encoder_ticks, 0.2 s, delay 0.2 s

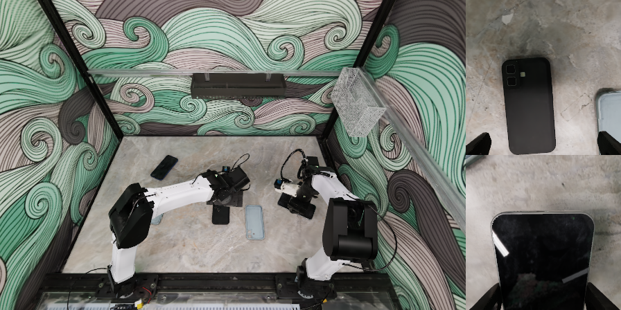R joints -5 92 58 -52 -6 -65, 286 -311 74, 10 9 -99, 87 -50 4, 71. L joints -54 114 89 -49 -16 -48, 295 -26 98, 39 -5 -92, -7 -100 2, 92. Camera -137 -51 883, 65 0 -76, 0 -100 0
1992,3094,2712,1458,1980,1307,71,1433,3350,3064,1487,1862,1497,92

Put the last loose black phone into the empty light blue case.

2067,3031,2685,1451,2011,1525,56,1537,3265,3006,1533,1939,1648,93
